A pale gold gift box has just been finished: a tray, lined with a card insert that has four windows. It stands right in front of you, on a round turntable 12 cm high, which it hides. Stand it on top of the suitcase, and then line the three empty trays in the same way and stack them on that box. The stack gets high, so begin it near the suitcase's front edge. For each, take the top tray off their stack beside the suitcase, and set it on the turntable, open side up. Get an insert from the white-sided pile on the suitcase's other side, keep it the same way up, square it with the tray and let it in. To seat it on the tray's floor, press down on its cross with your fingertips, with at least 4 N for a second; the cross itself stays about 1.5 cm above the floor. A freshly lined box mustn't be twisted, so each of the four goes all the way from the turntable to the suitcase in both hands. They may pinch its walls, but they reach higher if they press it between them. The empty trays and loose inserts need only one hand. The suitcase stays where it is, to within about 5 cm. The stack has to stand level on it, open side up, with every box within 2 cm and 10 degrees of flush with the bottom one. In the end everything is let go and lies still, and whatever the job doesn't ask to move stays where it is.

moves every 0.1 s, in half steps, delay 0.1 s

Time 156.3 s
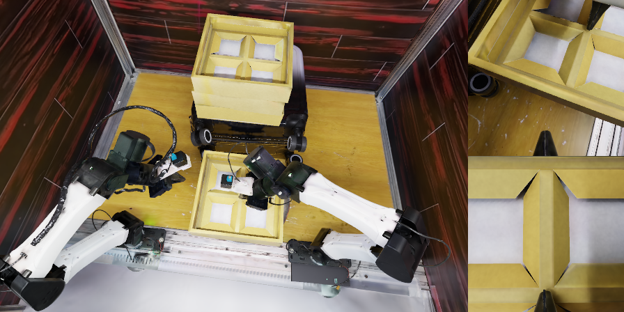C562 R508693316451587507513500599000 L465677323567571520527501404000

R525546493491506479500
R527548493491506479500
R531552490491506475500
R535556488489506473500
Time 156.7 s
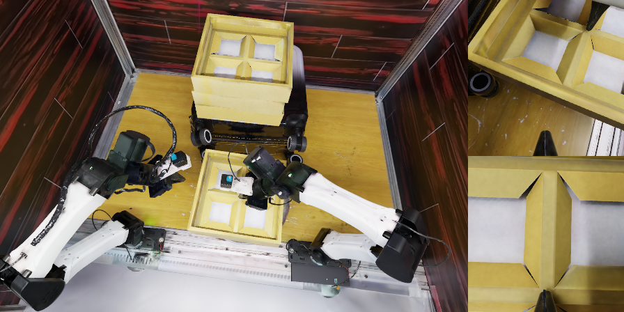C562 R508693317451587507513500599000 L465677323567571520527501404000

R540560485486506471500
R542564483486506469500
R542562483486506469500
R542562481486506469500
R542562483486506469500
R542562483486506469500
R542562483486506469500
R542562483486506469500
R542562483486506469500
R542562483486506469500
R542562483486506469500
R542562483486506469500
R542562483486506469500
R542562483486506469507
R542562483486506469500
R542562483486506469500
R542562483486506469500
R542562483486506469500
R542562483486506469500
R542562483486506469500
R542562483486506469500
R542562483486506469500
R542562483486506469500
R542562483486506469500
R542562483486506469500
R534552486489506475500
R527542491491506479500
R524514495495508489500
R520486499500508498500
R540466497502514502500
R558446495505520505500
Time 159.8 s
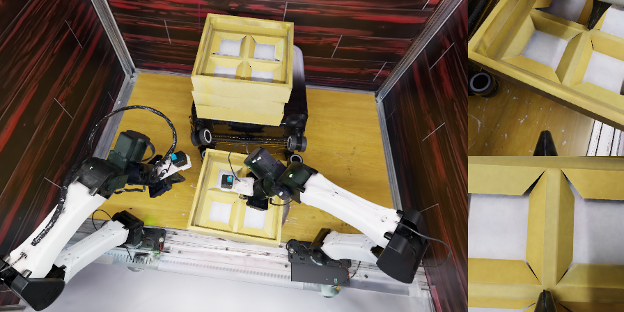C562 R510692316451587508514499599000 L465677323567571520527501404000

R562444496503522508500
R571454491501524506500
R575464489497524506500
R579466484495524507500
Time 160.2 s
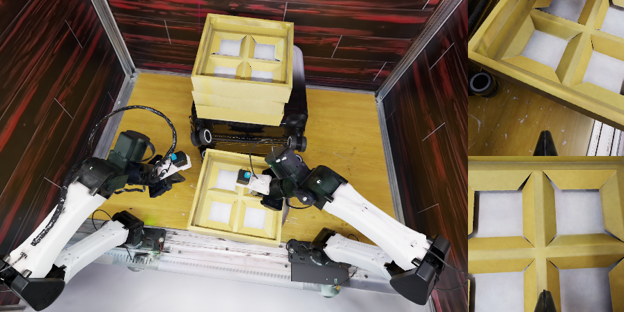C562 R520681316446582518525495597000 L465677323567571520527501404000

R582476480495524509500
R586486477495522509500
R566498478493516507500
R565504476495514507500
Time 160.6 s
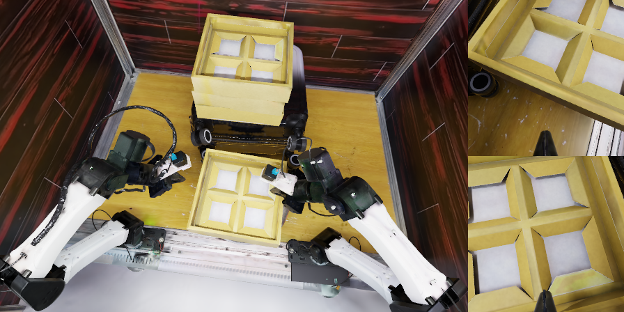C562 R534676315443577530542495591000 L465677323567571520527501404000

R567508473495512509500
R552512477495510507500
R539524473495504509500 L504516500
R530540470495498511500 L508532499500502500500
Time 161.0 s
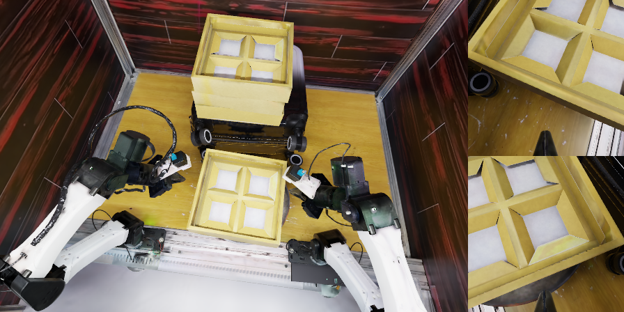C562 R543676314443574537551496586000 L465677323567571520527501404000

R523564477495502509500 L518554500500504500500
R501572478499494508500 L526560501500506500500
R481552480501486506500 L525542505
R475524497503492506500 L531518508
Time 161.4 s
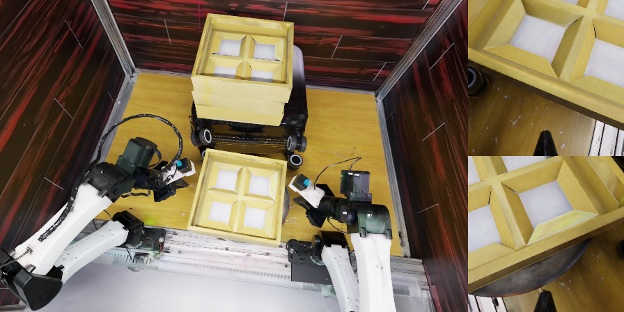C562 R548689311443573538556501583000 L467688322567573516524499403000

R467504508504494503500 L539502509505498495500
R461500511 L543498505
R468500516500510502500 L541498505
R485498522498518500500 L527498509502494500500
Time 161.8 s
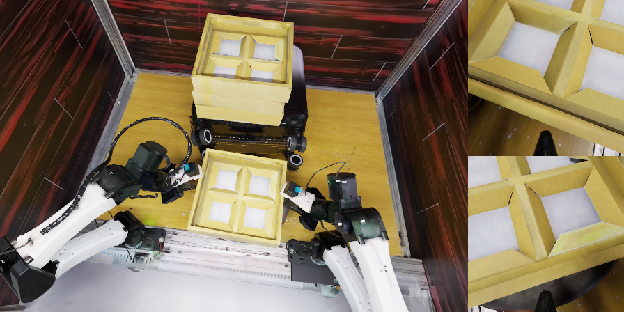C562 R540689309438571532546499589000 L473688321568571515522501402000

R495496527498520500500 L521498509502492500500
R491494525500516502500 L525492505
R480482517503502512500 L534478496500508484500
R469472510505490524500 L543464487498520472500
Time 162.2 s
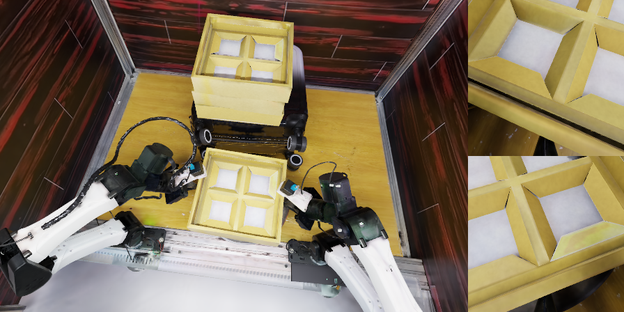C562 R541690310442573536552500586000 L474689322565574519526502404000

R469470510505488524500 L542462485498522472500
R469470508505488524500 L542462483498522472500
R468470506506486519500 L542464483501520476500
R468470504508486519500 L540464483501520476500
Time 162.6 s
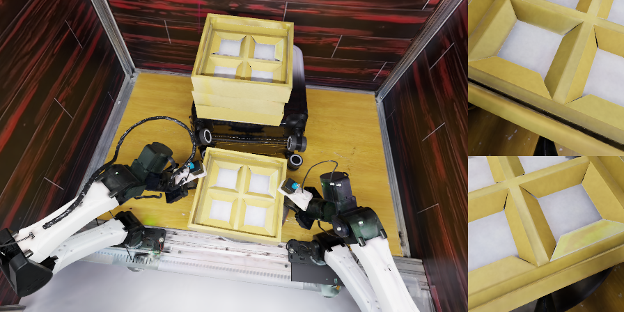C562 R541690311441572536553502585000 L474689323566573518526501403000

R468470504508486519500 L542464483501520476500
R468470504506486519500 L542464483501520476500
R468470504506486519500 L540464483501520476500
R468470504506486519500 L540464483501520476500
R460450503513486521500 L552442481504522469500
R452432502519486524500 L562420480510522465500
R451412498518490528500 L559400474507516461500
R453392498516494534500 L556382467505512457500
R454360504517496540500 L554350461502508451500
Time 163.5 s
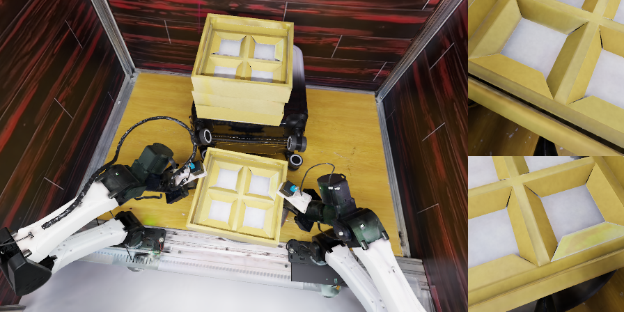C562 R540688308441573535553501585000 L473688322565574520529501404000

R455374510517494538500 L554360467504512451500
R455366510517492536500 L552348467502508451500
R453356510510490535500 L550336467498506454500
R453376510510488533500 L551358469499510460500
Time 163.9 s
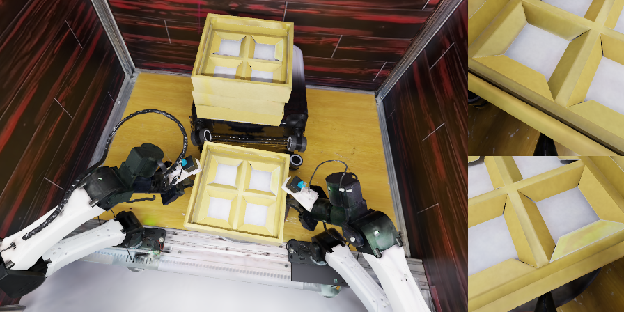C562 R540675308439568541557502582000 L473674320569568527536500407000

R451362514510486535500 L549344474499506458500
R453356514508486535500 L551344475497508458500
R453370512506486533500 L551366475497512462500
R446360507507482537500 L548362484497508462500
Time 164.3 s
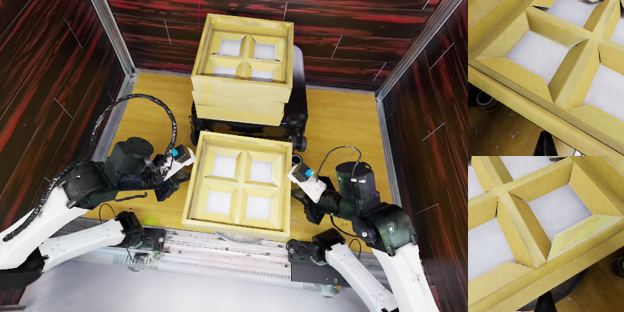C562 R540660312440565546562501579000 L473656319572561533543498410000

R447400495504478536500 L548406480494514470500
R447418495504476534500 L548426480497516474500
R449440492506476532500 L548450480497520476500
R448448490506474530500 L548460478497522478500
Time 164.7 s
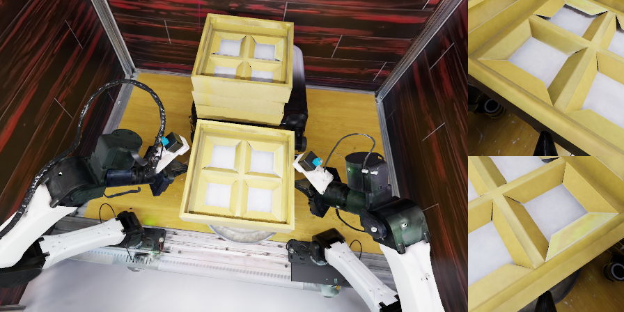C562 R540654312439564547563503578000 L473650319573558535546495411000

R449446492506474530500 L550458480499522478500
R449446492506474530500 L550458480499522478500
R449448492507476527500 L550458480499522478500
R451446494507476527500 L550456480499522478500
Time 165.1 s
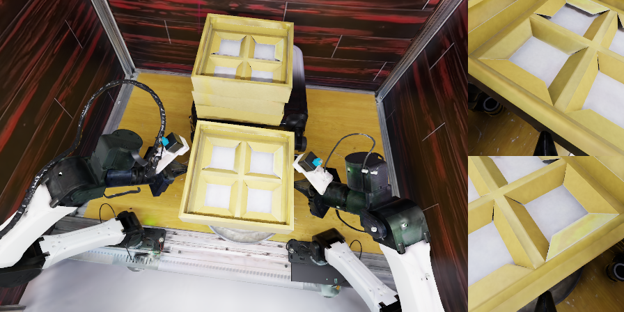C562 R540654312438564546563504578000 L473650319573559535546495412000

R451446496507476527500 L550456482501522478500
R453446498509476527500 L552454481501524476500
R451446498509476527500 L552454481501524476500
R452404502508482533500 L551412486500518472500
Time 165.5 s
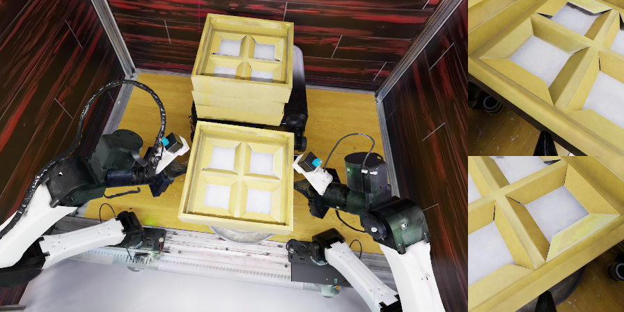C562 R540654312438564546562505578000 L473650319573559535547495412000

R450362506507488539500 L551372490498514466500
R451328510508492545500 L550338494497510460500
R450364506507488541500 L549372490497512464500
R450374504503488542500 L549382490494514467500
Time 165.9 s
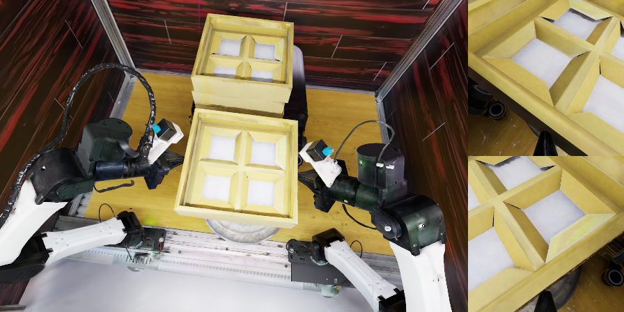C562 R539637314436557553567506574000 L473633321576552540551492414000

R450372502499486540500 L549386492490512471500
R451346508500490544500 L552364495490510469500
R449340512500490544500 L552358495490510467500
R447348515498490545500 L552366497488510469500
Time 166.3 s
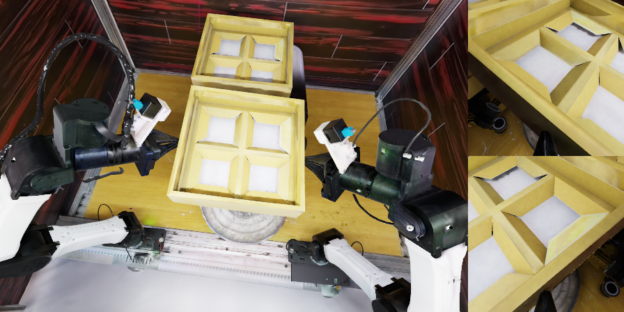C562 R539619315434548558571513569000 L473615323578543545555486418000

R449366529495488541500 L550388516487512473500
R449384543495486537500 L550412532485514480500
R453418562494486531500 L553452550482518486500
R457444574493486527500 L553478552482524488500
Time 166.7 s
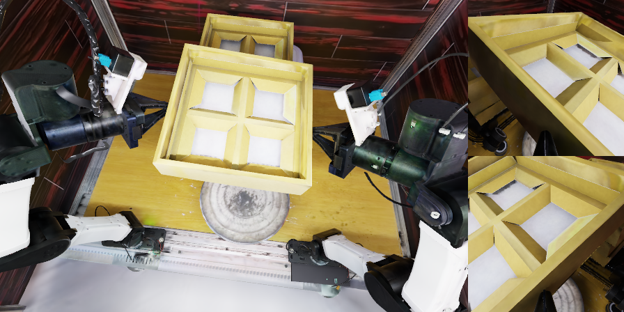C562 R537602323433539563573521565000 L472596332577533555563480425000

R459464558495482525500 L554496527484532488500
R461466559501480524500 L557498521488536485500
R462464565509480523500 L559488521496538480500
R460462568511478523500 L562484526497540478500
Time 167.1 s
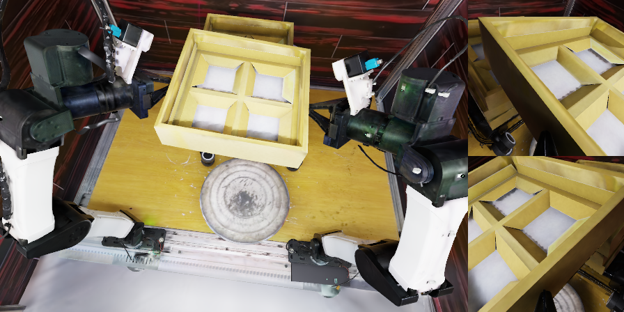C562 R537602334434540563574529560000 L472599345574538556567474430000

R460468580511478521500 L565482536501538478500
R460474586511480521500 L568480542505538477500
R460476582511480521500 L569482540505538477500
R456480580511478521500 L573478539505538475500
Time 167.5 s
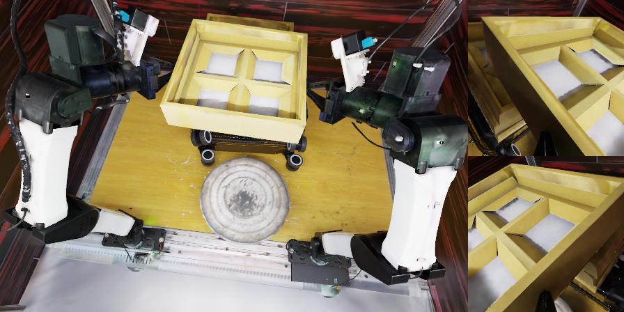C562 R538604350435539566576532557000 L473603360572538558569470434000

R455472576513476523500 L577468533509540473500
R452472569513476523500 L578464528510540470500
R448476571511474521500 L581466532508540471500
R445482573509474521500 L583468536506540471500
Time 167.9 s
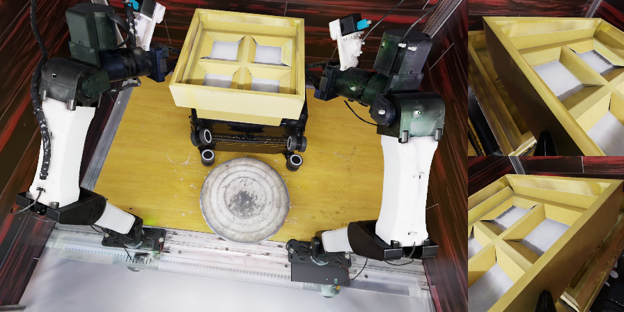C562 R539604364436534569577533554000 L474604373571536561570468437000

R444484570506472519500 L585464534508540471500
R442480568509470521500 L588462529510544470500
R442474566511468523500 L591456521512548468500
R438472548511466523500 L589450505512550470500
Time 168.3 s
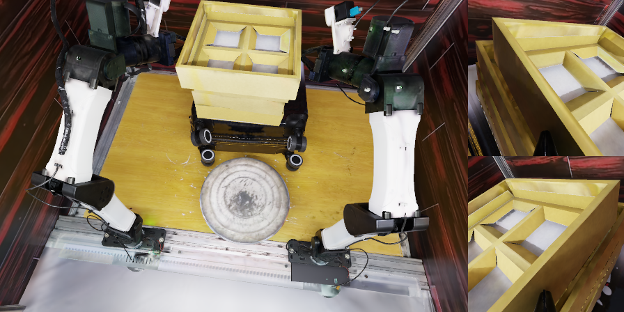C562 R540608379438533571578536551000 L475608389570533563571463440000

R435478544511466523500 L591458501512550468500
R432484539511464523500 L592464494510550470500
R430480523511464521500 L592466476511550472500
R432490517508462517500 L593482470509554479500
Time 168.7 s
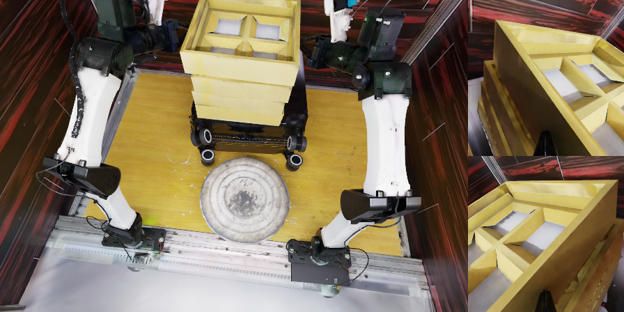C562 R541609390437529572576539552000 L476608399571527565569460440000

R429500509508458515500 L592492464508558481500
R427498499508458513500 L592492458506558485500
R426502491508456513500 L591502452504558485500
R428504485507456511500 L590504446504558487500
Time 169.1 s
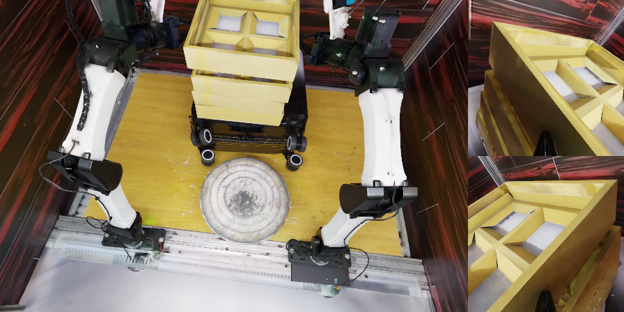C562 R541612394435528571575540553000 L476610403574524563567459438000

R427502481507456511500 L587500439506558487500
R427500477507458511500 L587494435506556487500
R426498475509460511500 L586492433508554487500
R426498473509462511500 L586490429509552489500
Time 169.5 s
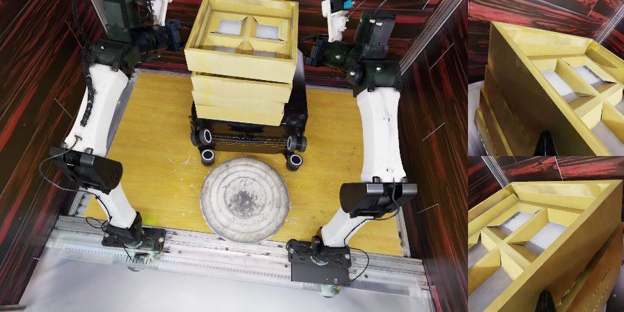C562 R541617396433528569573542554000 L477615406575525561565457437000

R428492469509464509500 L587484425509552489500
R427482463509464509500 L587478419509552489500
R427482461507464509500 L586478417507552489500
R427482461507464509500 L586476417507552489500
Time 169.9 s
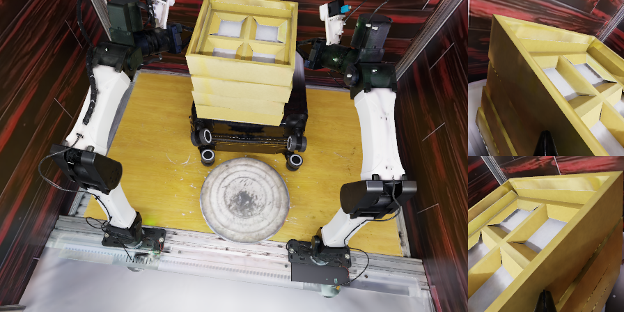C562 R541619397433528568573541555000 L477617407575524561565458437000

R427482461507464509500 L586476417505552489500
R427482461507464509500 L586476417505552489500
R427482461505464509500 L586476417505552489500
R427482461505464509500 L586476417505552489500
